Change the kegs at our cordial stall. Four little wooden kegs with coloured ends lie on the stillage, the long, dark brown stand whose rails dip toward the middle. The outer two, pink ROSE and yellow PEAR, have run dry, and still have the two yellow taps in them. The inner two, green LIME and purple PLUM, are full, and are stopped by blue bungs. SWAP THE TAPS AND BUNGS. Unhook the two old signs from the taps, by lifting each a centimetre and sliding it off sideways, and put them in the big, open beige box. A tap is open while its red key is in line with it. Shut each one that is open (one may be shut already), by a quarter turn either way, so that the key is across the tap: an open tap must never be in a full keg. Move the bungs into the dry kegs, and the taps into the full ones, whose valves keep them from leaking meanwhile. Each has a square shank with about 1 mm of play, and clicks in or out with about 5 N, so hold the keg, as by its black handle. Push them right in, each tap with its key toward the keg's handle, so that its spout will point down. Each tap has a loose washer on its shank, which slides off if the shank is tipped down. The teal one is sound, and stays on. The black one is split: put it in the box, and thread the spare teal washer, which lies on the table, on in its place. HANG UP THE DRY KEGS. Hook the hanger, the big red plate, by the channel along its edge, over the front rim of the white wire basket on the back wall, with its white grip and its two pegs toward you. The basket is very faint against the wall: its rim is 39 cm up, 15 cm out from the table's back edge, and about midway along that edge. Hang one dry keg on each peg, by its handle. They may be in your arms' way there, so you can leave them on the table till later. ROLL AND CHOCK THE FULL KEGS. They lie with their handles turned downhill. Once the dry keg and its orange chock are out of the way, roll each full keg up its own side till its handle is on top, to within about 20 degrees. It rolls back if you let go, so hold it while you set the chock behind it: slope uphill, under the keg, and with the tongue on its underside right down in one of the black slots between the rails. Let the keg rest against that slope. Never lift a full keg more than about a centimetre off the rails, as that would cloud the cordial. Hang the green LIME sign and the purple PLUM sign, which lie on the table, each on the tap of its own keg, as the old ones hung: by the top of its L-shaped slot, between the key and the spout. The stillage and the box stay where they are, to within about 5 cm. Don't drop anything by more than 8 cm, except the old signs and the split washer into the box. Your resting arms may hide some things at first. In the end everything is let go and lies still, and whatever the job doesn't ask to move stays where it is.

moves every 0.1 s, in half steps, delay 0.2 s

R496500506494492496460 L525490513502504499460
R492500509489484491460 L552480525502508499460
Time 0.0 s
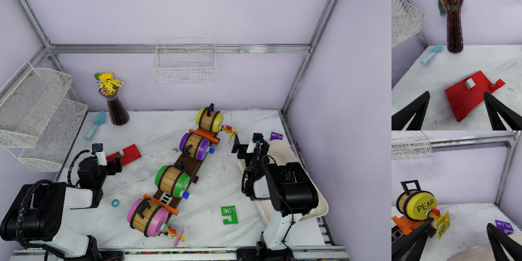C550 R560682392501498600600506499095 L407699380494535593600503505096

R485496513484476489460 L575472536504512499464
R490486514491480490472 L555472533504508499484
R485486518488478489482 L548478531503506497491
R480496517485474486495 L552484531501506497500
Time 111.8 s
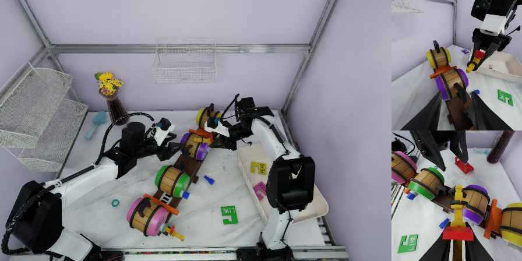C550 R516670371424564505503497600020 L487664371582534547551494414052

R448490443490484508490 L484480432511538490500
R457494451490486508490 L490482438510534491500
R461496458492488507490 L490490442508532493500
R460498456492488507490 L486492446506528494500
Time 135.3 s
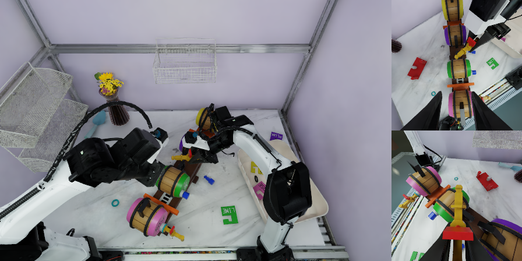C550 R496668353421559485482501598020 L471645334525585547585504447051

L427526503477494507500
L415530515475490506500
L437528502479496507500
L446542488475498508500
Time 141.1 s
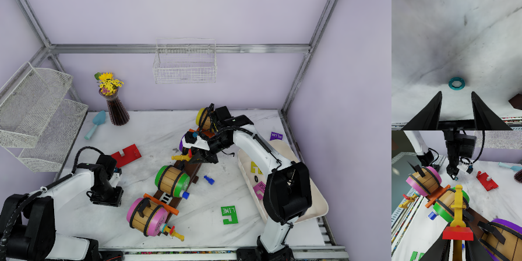C550 R496668353421559485482501598020 L419717331500600497599500489051

L500520513
L501518515
L501512515
L501508515
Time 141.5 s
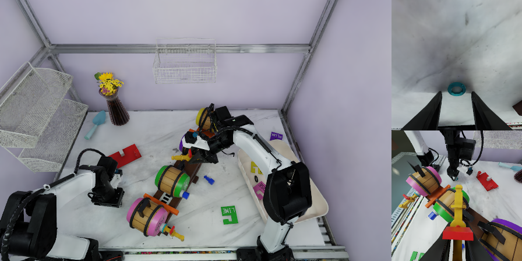C550 R496668353421559485482501598020 L419720331500600498599500489051

L500504513
L500504513
L502504512
L500504513
L500504513
L500504513
L500504513504500501460
L500504513504500501460
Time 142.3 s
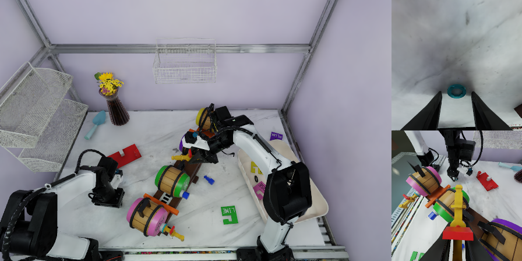C550 R496668353421559485482501598020 L419720331500600498599500489051

L500504513504498501468
L501504510504498499471
L501504508502498499471
L501504508502500499471
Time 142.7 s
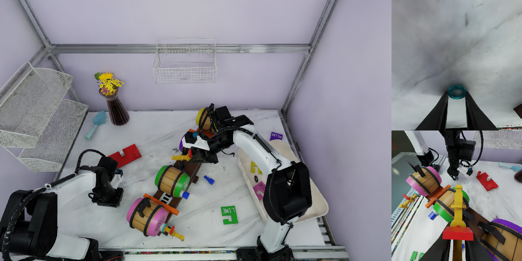C550 R496668353421559485482501598020 L419720331500600498599499489029

L501504508
L501504508
L501504508
L501504508
L501504508
L501504508
L501504508
L501504508
L501480508
L501454508
L511432513511504494490
L520414515517510488490
L533418510523518480490
L543428509525524473490
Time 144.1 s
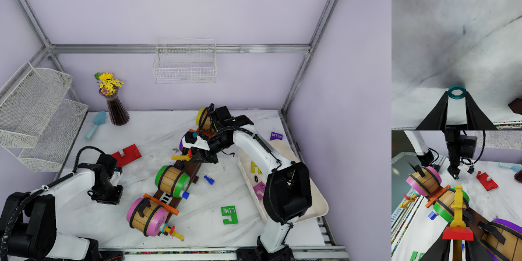C550 R496668353421559485482501598020 L420716333501600501599499489029

L549438509526528470490
L555440514530530469490
L557440515533532466490
L560442516535532465490
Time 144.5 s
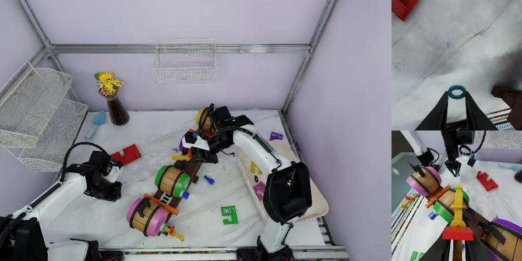C550 R496668353421559485482501598020 L425706335513598514597490479029

L563444517535534465490
L561444520537532465490
L562442522539534464490
L562438522541534464490
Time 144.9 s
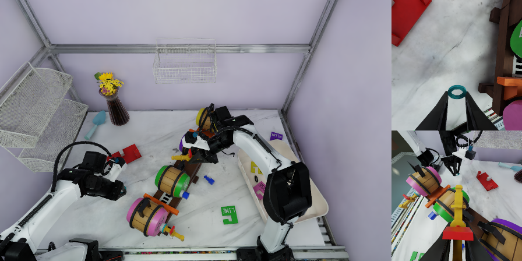C550 R496668353421559485482501598020 L432699337531592525591480464029

L564434523543534463490
L562432524543534463490
L562430524544532462490
L562428524544534462490
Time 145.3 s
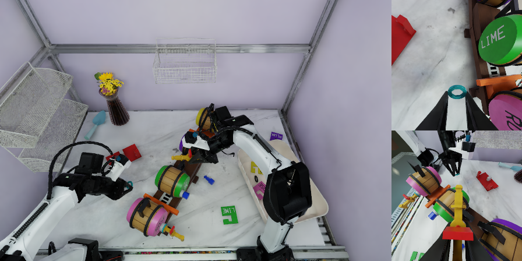C550 R496668353421559485482501598020 L440693339549581533581473447029

L562426524546534462490
L562422524546534462490
L562420522548534461490
L562418522548534461490
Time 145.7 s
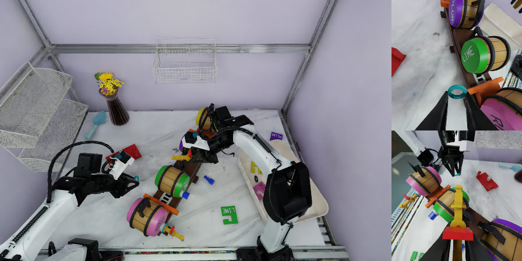C550 R496668353421559485482501598020 L448686342565566537568470433029

L561416520550534460490
L563416517548534461490
L562416516548536461490
L562414516548534461490
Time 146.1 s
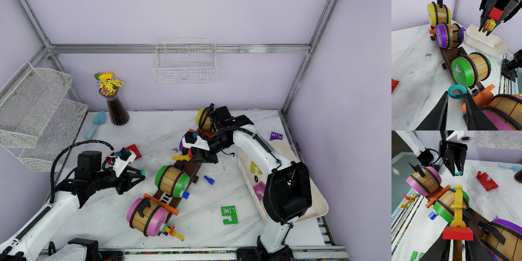C550 R496668353421559485482501598020 L455679345580547538554473420029

L559412514548534461490
L558412510548534461490
L553412508547532464490
L550414505546530466490
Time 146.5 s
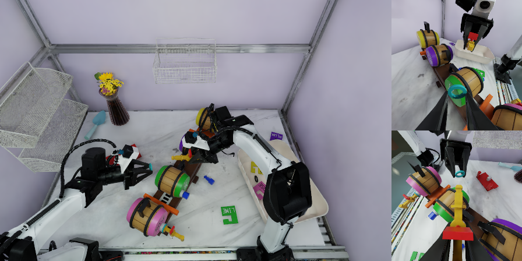C550 R496668353421559485482501598020 L463673348591527532538480410029

L549424501541524470490
L544436498534518476490
L539448496529514480490
L524454496522510484490
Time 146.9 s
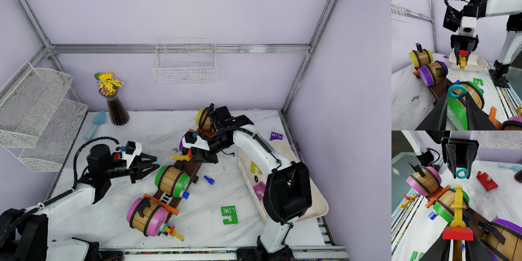C550 R496668353421559485482501598020 L472666350597509523524490403029

L520464498517506488490
L520470496514504491490
L522476497512504492490
L521480499510502492490
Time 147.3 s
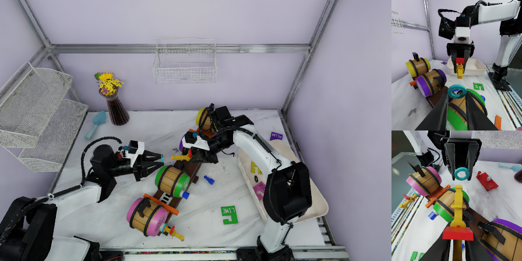C550 R496668353421559485482501598020 L475664351598503520520494402029

L520482504510500492490
L518480505510498492490
L512478504509498495490
L505478503509498495490
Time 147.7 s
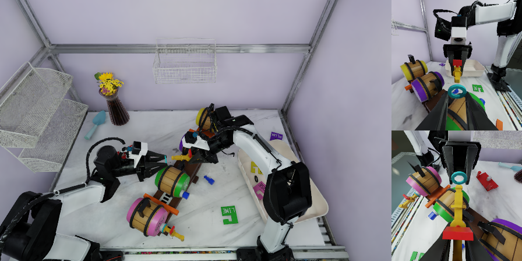C550 R496668353421559485482501598020 L478664350598501518518495402029

L503478503509498495490
L503478501509498495490
L503480501508498498490
L504484501506500498490
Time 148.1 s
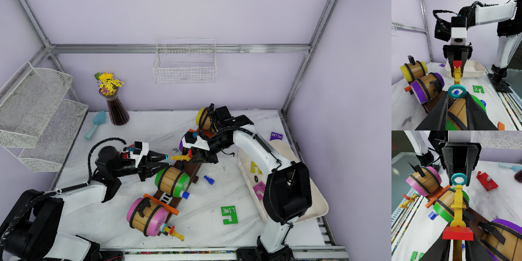C550 R496668353421559485482501598020 L478663350598500518518495402029

L502486499
L502486499
L501486502
L501486502
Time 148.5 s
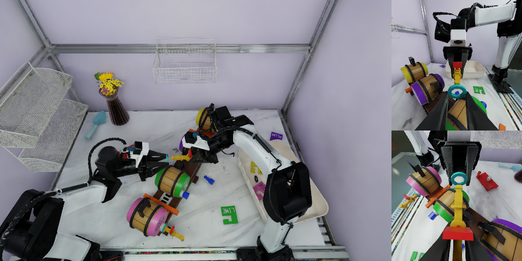C550 R496668353421559485482501598020 L479663350598499519519496402029

L500488500
L499492498
hold
hold
hold
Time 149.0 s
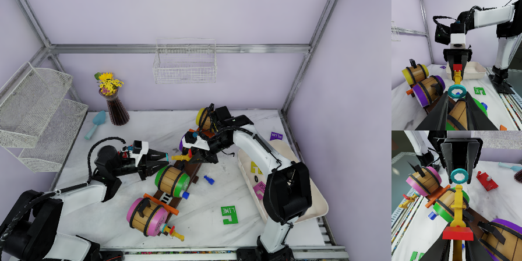C550 R496668353421559485482501598020 L479661351598498519519498402029

hold
L504504501
L509506501499502503490
L514506504497502505490
L515510506496502506490
L510516505496500506490
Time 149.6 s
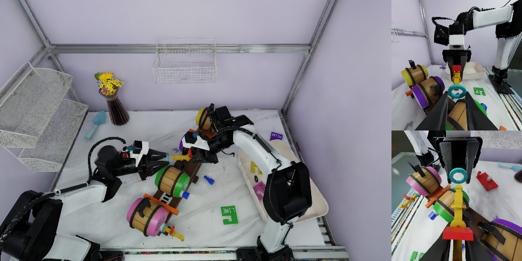C550 R496668353421559485482501598020 L480660350598498518518499402029

L504520505496500506490
L502520506495498504490
L501518504495498504490
L501516504495498504490
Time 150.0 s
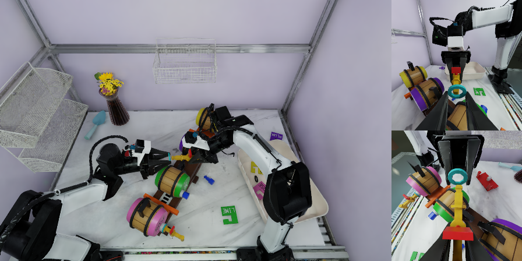C550 R496668353421559485482501598020 L481660350599499517517499401029

L501516504
L501514504
L501512502
L501508502
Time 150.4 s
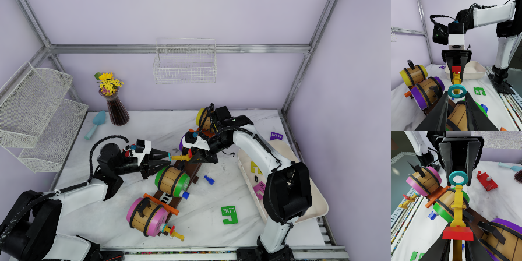C550 R496668353421559485482501598020 L481661351598500518518498402029

L501506502
hold
hold
hold
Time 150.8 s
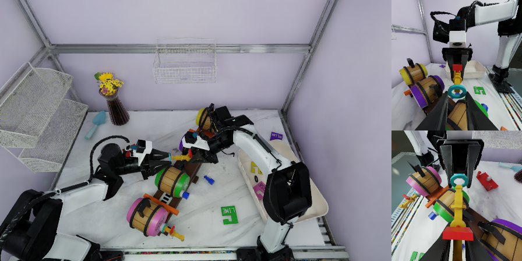C550 R496668353421559485482501598020 L481662351598501518518497402029

hold
L506500500
L511502503
L516504503500502500490
L516502505
L510504505
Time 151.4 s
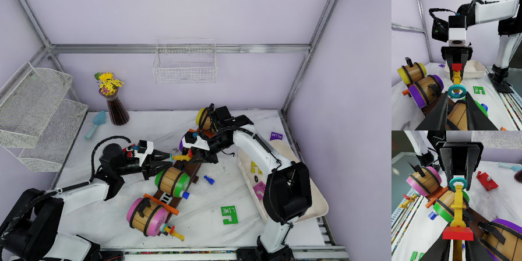C550 R496668353421559485482501598020 L483663351599502517517496402029

L508506504
L511508503
R497498497 L515510501
R496496495 L519510500
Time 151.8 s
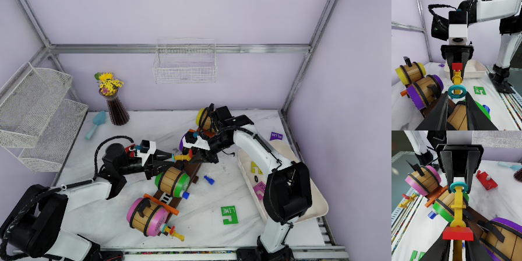C550 R497669353421560486483501599020 L484664352599502517517497401029

R494494494 L521510499
R490494495499496504490 L518510498
R487492494500496506490 L514508498
R485490492500494506490 L511500496
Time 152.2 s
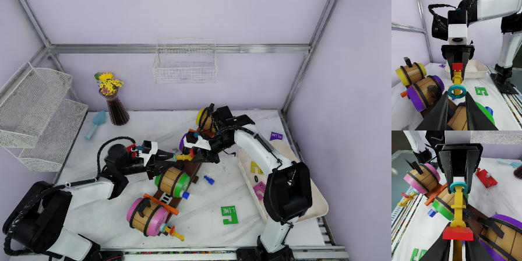C550 R498670354422562487485502599020 L485665352598501518518498402029

R485490492501494508490 L509496495
R485490492501494508490 L509490495
R488492496500496506490 L503488497
R494494500 L500484500
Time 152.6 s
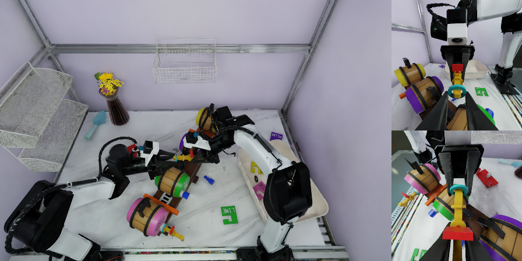C550 R498669353422561486484502599020 L486665352599501517517498402029

R493494498 L500478500
R493494498 L502474499
R495496497 L502470499
L499478498
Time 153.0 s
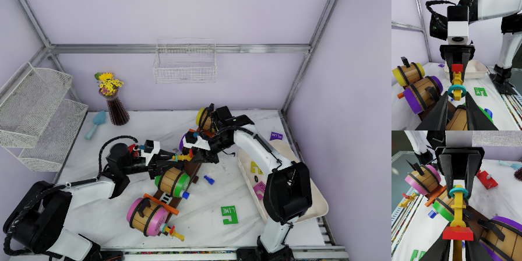C550 R497669353421560486483501599020 L487664352599502517517497401029

R504504501 L497482499
R504506501 L500488500501498502490
R505506503 L504490501501498504490
R505504503 L507492502502498508490
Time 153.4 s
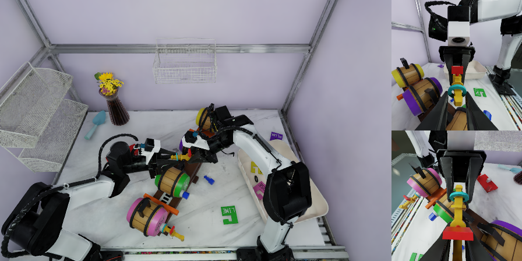C550 R496668353420558485482501598020 L487663352599503516516496401029

R505504503 L504496501501498510490
R505504503 L502500499501498515490
R505504503 L500504500500498519490
R505504503 L498504501499498515490
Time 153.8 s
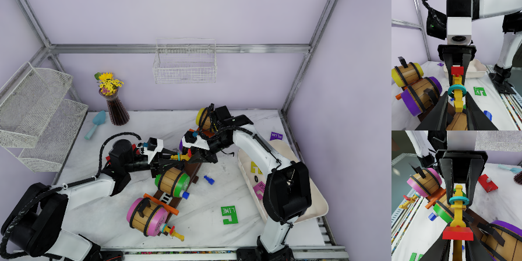C550 R496668353420558485482501598020 L489663352599507516516496401029

R505504503 L497502499499498511490
R505504503 L495502497
R503502501 L495500497
L495498497
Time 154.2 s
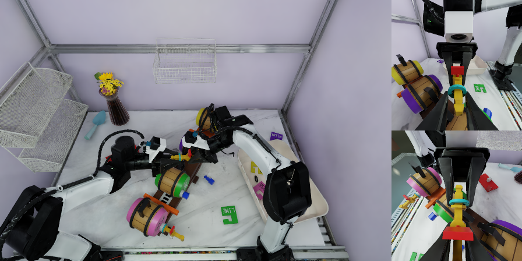C550 R496668353420559485482501598020 L489664352598513516516497401029

L495496497
L496494499
L496494499
L498494501
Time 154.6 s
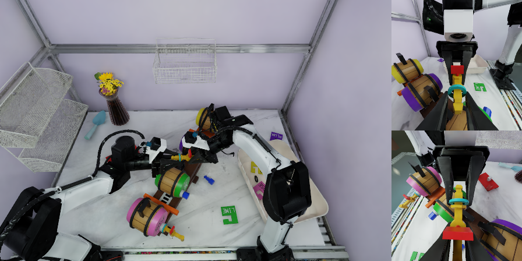C550 R496668353421559485482501598020 L489664352598514516517497401029

L498494501
L498496501
L498496501
L500496500
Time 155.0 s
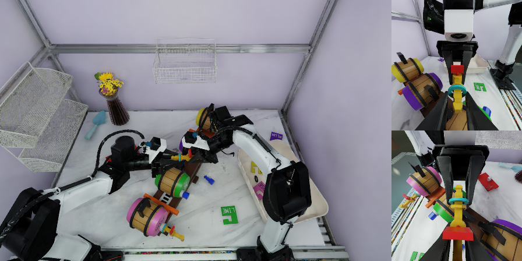C550 R496668353421559485482501598020 L489664352597515517517496402029

L502496499
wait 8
L500498500499500498521
L500498500499500498521
L500498500500500500519
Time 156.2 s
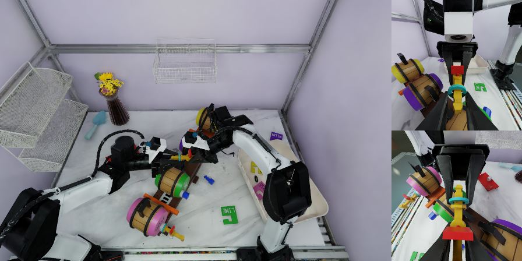C550 R496668353421559485482501598020 L489664352597515517517497402030

hold
L499504498
L499504498
L471500495
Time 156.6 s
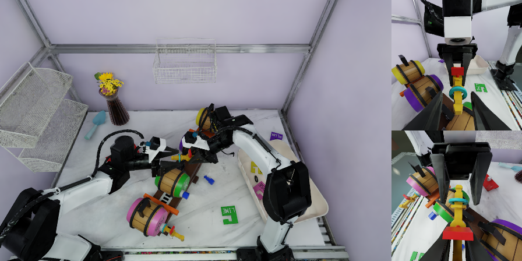C550 R496668353421559485482501598020 L489663352598514517517498402049

L444498489
L436500491494492506491
L446516490487484513491
R524488515506504498490 L477532493481480519494
R546476531513510496490 L494546502478476522500
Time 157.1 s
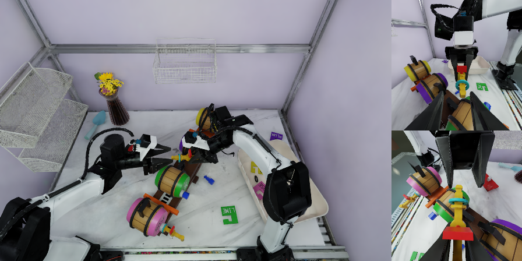C550 R496668353421559485482501598020 L480659353597513523523500403041

R564462547519512494490 L504552511478472522500
R552462542519510494490 L506544513483478518500
R553456533525510492490 L506534517485474518500
R557460526526512489490 L509526522485470520500
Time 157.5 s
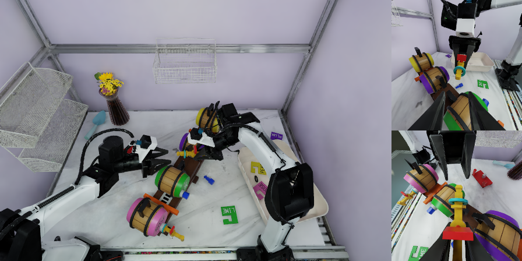C550 R502666357421561492488497599020 L480662353593522530531495405040

R563456526528514489490 L511520522485468520500
R570450521536520488490 L513520527484462522500
R568450514541524484490 L512526532481456525500
R561462499545526483490 L514532535480452528500
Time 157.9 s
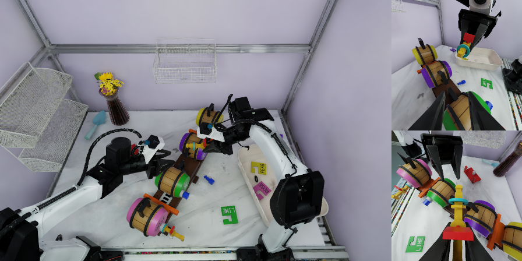C550 R511660361424564505495487599020 L483665354587532538543493410040

R555474495544530481490 L511540539476448529500
R548496499542532482490 L507552540475446531500
R544508505545536483490 L504554539473444534500
R537526515545536483490 L504552537475444533500
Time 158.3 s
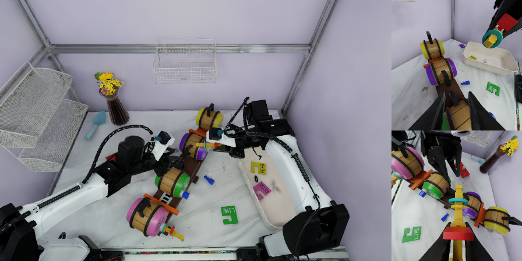C550 R520653356430566527504466594020 L488666358575543551559492420040

R533534523548536484490 L501548535477444533500
R526544540550534486490 L499550534477446533500
R526552553551534488490 L495550531478446535500
R521526556541528491490 L488544521482458529500
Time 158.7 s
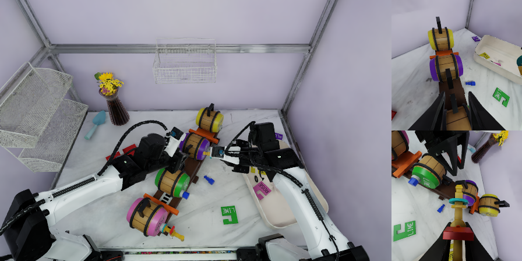C550 R527663351443565551514447584020 L493670363553559561578494438040

R520518567540524493490 L480538509488472521500
R518514574541522497490 L475534500490482516500
R517530566539520496490 L482526502496488512500
R518538568537520496490 L488520502497492509500
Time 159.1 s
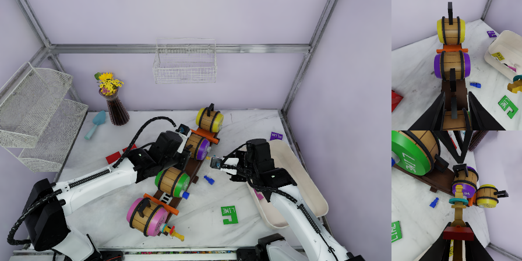C550 R530672355453562563518437575020 L493672365540566564586497450040

R519530576539518496490 L492516502498494507500
R514522575537516496490 L496514501497496505500
R517522577537516496490 L500510500
R517514577537514498490 L502506499
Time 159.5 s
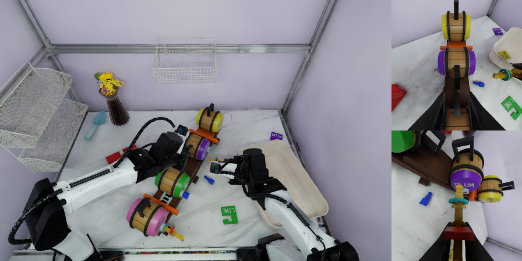C550 R533685360460558571520430569020 L491674366535568564588499453040

R518512574535512497490
R515492560531510498490
R512482555531508498490
R510482551529508499490
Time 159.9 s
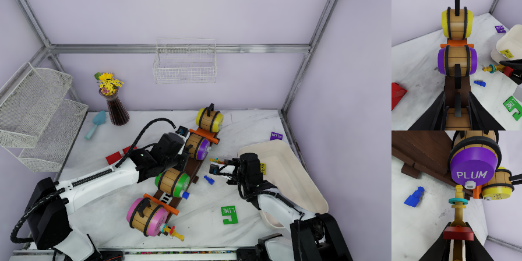C550 R535696367465554577522425562020 L491675365534569564589500454040

R513496546523508499490
R515500539518508498490
R514494537518508498490
R511490534518506498490
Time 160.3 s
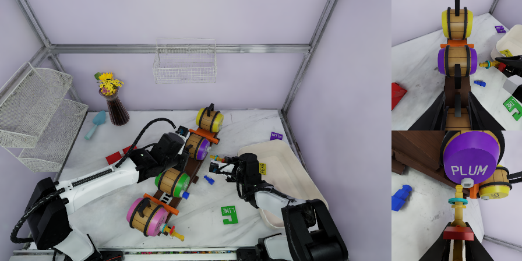C550 R535697371466549580522422558020 L491675365534569564589500454040

R512494532516506499490
R512496530516506499490
R512498530515506499490
R511494526514506498490
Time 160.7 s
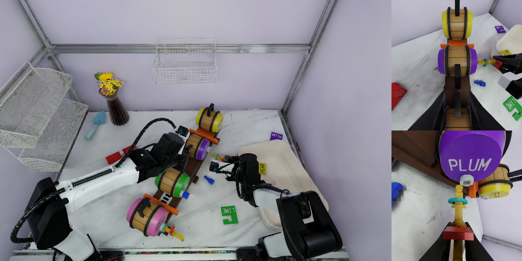C550 R536699374467547582523420555020 L491675365534569564589500454040

R509488522512506498490
R508486518512506498490
R508488516510504499490
R508488516510504499490
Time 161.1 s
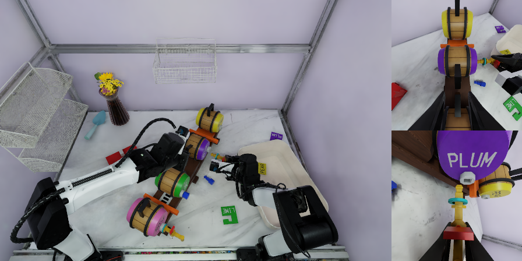C550 R536700375468545583523419554020 L491675365534569564589500454040

R507490515510504499490
R507492515508504499490
R508492510506504500490
R504494505
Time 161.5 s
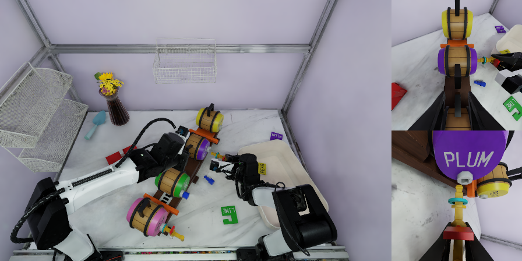C550 R537699376468543584523417551020 L491675365534569564589500454040

R501496504
hold
hold
hold
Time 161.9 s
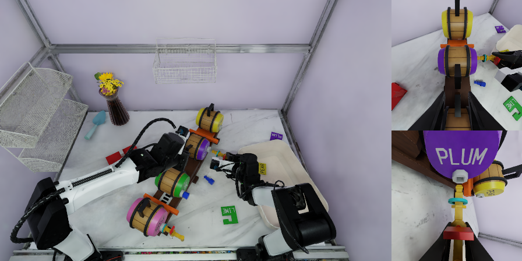C550 R537698377470541586524416548020 L491675365534569564589500454040

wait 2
R492500502 L508510510
R489500506 L511518520
R487498511500498500490 L514524525502498499500
R489494510 L508516518
